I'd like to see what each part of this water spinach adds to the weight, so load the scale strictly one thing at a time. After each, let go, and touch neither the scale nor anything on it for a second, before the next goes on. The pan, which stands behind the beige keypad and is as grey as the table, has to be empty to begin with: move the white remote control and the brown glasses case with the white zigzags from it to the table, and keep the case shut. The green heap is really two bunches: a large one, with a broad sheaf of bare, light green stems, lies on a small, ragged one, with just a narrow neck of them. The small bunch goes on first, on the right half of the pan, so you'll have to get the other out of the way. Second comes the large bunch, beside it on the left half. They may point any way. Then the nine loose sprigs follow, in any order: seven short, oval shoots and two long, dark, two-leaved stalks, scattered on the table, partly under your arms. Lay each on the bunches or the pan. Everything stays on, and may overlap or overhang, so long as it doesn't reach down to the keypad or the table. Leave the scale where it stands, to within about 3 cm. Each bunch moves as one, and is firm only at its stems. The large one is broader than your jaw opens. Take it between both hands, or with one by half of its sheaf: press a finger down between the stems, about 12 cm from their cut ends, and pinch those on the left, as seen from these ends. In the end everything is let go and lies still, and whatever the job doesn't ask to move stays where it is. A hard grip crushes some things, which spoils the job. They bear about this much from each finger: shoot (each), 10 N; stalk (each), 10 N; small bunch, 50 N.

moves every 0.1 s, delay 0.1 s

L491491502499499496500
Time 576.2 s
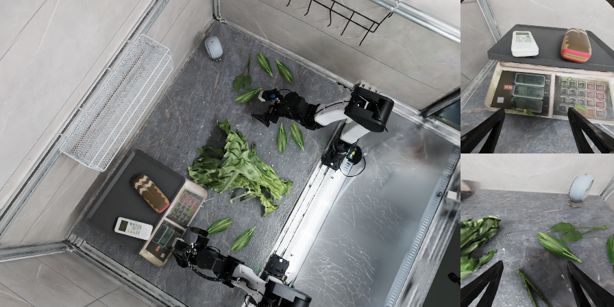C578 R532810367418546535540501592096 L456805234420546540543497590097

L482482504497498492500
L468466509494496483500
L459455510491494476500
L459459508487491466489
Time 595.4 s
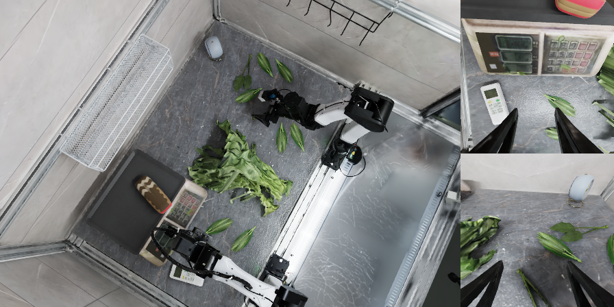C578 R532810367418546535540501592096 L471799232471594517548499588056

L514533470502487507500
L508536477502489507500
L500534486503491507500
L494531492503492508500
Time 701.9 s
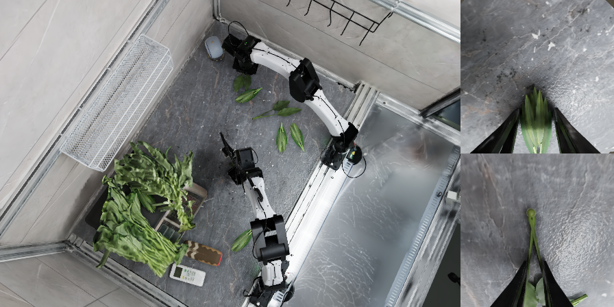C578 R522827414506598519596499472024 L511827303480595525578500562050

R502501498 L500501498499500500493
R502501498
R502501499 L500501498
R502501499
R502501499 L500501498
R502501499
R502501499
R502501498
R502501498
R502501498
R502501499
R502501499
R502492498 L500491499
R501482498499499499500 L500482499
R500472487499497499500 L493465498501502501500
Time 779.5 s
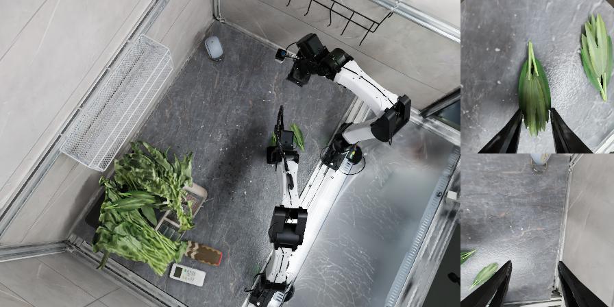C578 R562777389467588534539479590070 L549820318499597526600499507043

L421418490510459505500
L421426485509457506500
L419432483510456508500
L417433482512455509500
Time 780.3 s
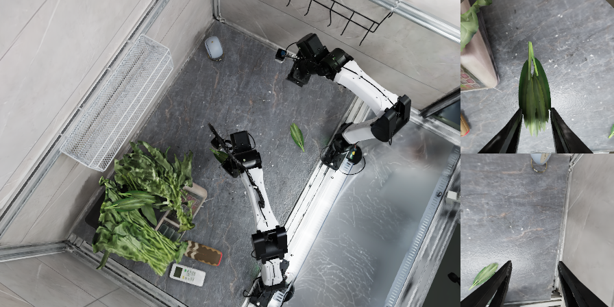C578 R562777389467588534539479590070 L501794303473595513560507580043

L411438477517466516500
L411441476517469516500
L412446477515479514500
L413453477511487512500
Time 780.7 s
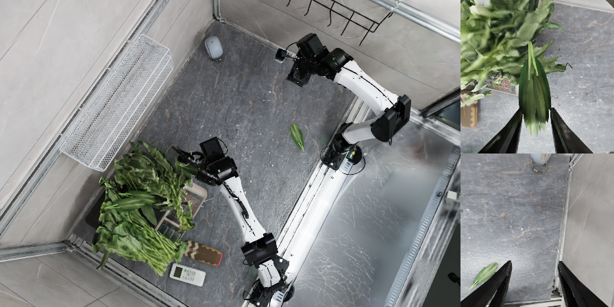C578 R562777389467588534539479590070 L476782293461592509528502596043

L418465480508494510500
L424476484505499508500
L436487488503503506500
L443490492504505506500
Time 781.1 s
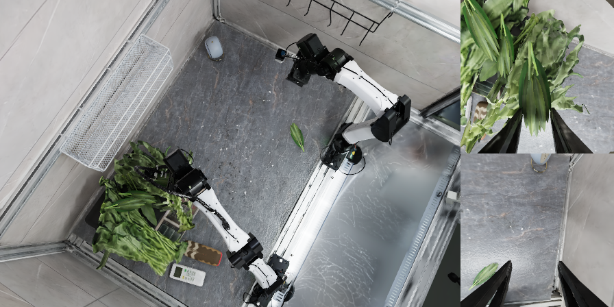C578 R562777389467588534539479590070 L451775284456589508516499599043

L456497497504505506500
L464501501505504507500
L473500507506504508500
L477501512507503509500
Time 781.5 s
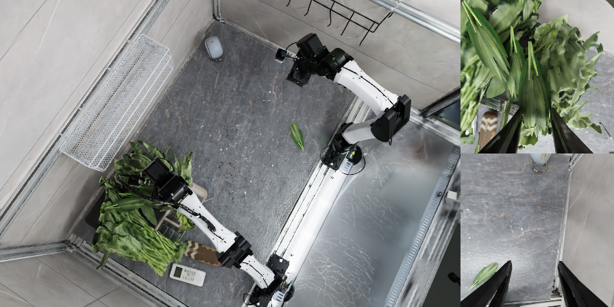C578 R562777389467588534539479590070 L441781279459591506518501598043

L479490512508503511500
L480489512508502510500
L480488511507501509500
L480488511507501509500
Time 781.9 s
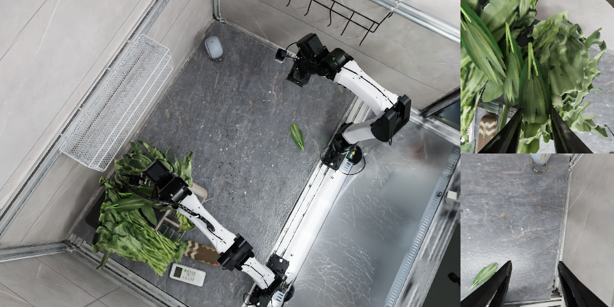C578 R562777389467588534539479590070 L441783279459591508520500598043

L480488511507500509500
L480488511507500509500
L480488511507500509500
L480488511507500509500
L489494506503500504500
L499499501499500500500
L498499501500501500514
L498499501500501501514
L495497502501500502509
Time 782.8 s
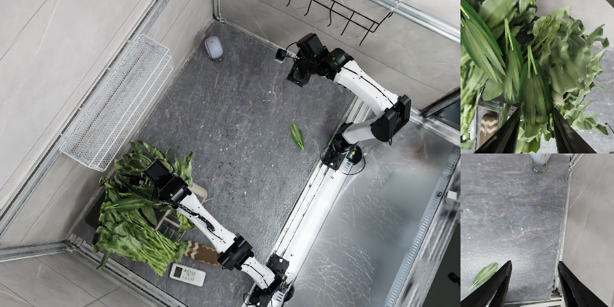C578 R562777389467588534539479590070 L442783278461592506520502598052

L492494505502500504500
L490493505503500505500
L489492506503500505500
L492478506505501507500
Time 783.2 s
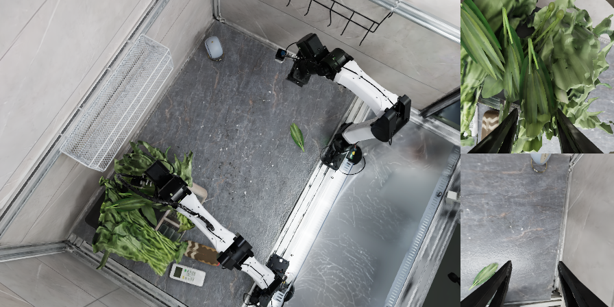C578 R562777389467588534539479590070 L443784278463593505520503598057

L496463506506501509500
L507454508506503508500
L517448509505505507500
L539457515503509504500
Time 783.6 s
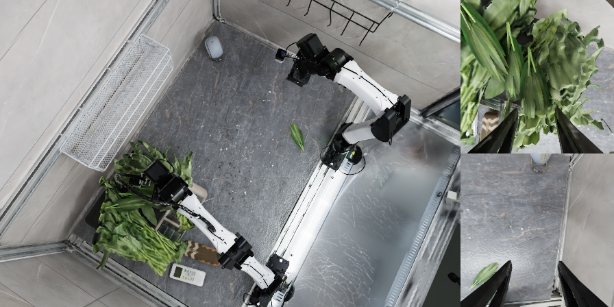C578 R562777389467588534539479590070 L443779279460591509521500598057

L557468520501512502500
L574482524498516499500
L581485527499518499500
L581491529500520499500
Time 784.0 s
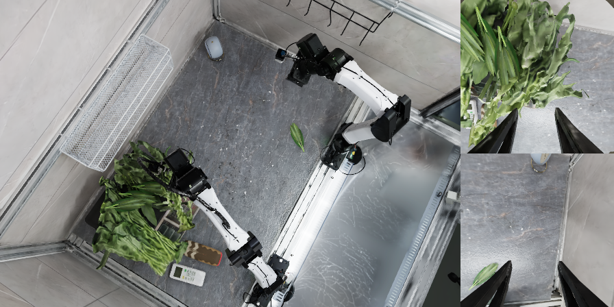C578 R562777389467588534539479590070 L461776287464593511536502593057

L579496529501521499500
L576501531503523499506
L575503534505524499506
L575505537507526499505
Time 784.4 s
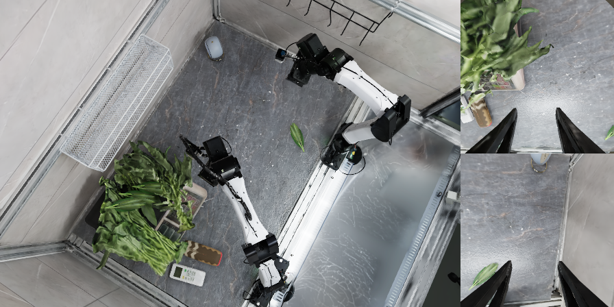C578 R562777389467588534539479590070 L489782296473595512558507581060

L575505539509527499500
L575506540511528500505
L574506541512528500500
L574507542513527500505
